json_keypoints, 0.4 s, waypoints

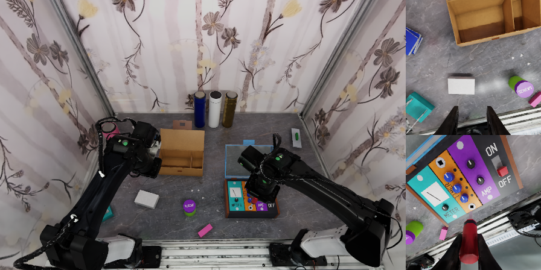R 165 -148 172, 1 0 -100, -55 -84 0, 20. L 250 238 211, 24 -6 -97, -26 -96 0, 35. Camera -116 62 882, 62 -2 -78, -1 -100 1
{"right": {"points": [163.5, -147.6, 292.0, 175.5, -131.1, 172.1, 153.6, -164.4, 171.9]}, "left": {"points": [220.9, 245.6, 326.7, 242.9, 211.6, 210.5, 257.4, 264.6, 210.7]}}

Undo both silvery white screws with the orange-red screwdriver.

{"right": {"points": [165.7, -145.5, 290.7, 173.2, -135.1, 170.6, 158.3, -158.2, 170.8]}, "left": {"points": [220.9, 245.6, 326.7, 242.8, 211.5, 210.5, 257.4, 264.6, 210.7]}}
